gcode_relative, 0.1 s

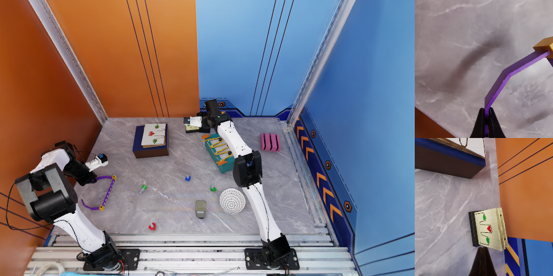R 603 0 136, 52 57 -63, 79 -3 62, 0. L 311 473 58, 12 -9 -99, -66 -75 -1, 4. Camera -134 -58 879, 65 0 -76, 0 -100 0

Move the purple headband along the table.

T2 G91 G1 X7.5 Y-2.7 Z-0.3 A-0.8 B-0.3 C-3.8 S0.0
